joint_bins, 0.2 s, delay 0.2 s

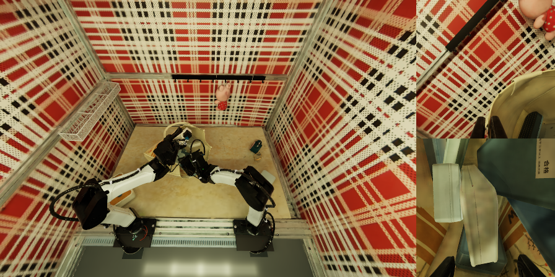R joints 50 102 57 16 -7 92, 310 90 136, 47 74 -48, -34 -35 -87, 56. L joints -40 83 53 35 -34 48, 397 87 338, 99 -14 7, -5 -71 -71, 5. Camera -121 -65 895, 64 0 -77, 1 -100 1

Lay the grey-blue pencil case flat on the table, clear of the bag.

133 146 135 149 133 125 158 128 128 128 128 128 128 0
